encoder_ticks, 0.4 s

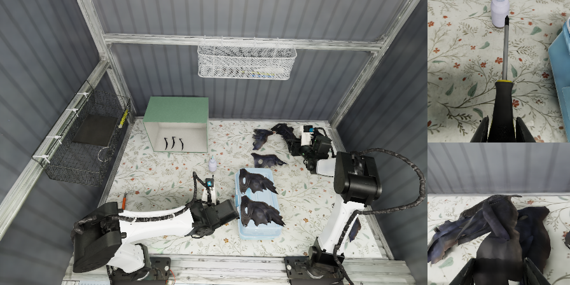R joints -13 119 58 37 -27 0, 530 -341 81, 89 27 -37, 22 -96 -19, 46. L joints -69 83 47 -33 -38 -59, 204 65 101, 67 -5 -74, -6 -100 1, 25. Camera -114 58 877, 62 -1 -78, -1 -100 1
1898,3402,2711,2465,1741,2042,46,1265,2994,2588,1674,1618,1382,25

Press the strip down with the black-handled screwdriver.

1932,3433,2678,2629,1942,2096,35,1248,3031,2480,1820,1610,1358,19
